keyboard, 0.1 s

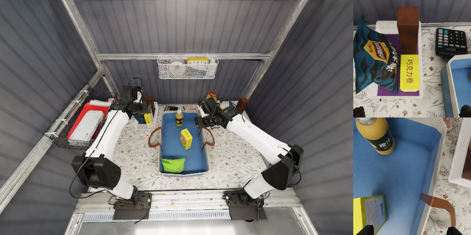R 150 569 427, -16 84 52, 96 0 29, 67. L -218 516 505, 1 71 71, 100 0 -1, 88. Camera 797, -1 77 63, 100 1 0

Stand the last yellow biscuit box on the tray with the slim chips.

R> a8 f2 s6 q1
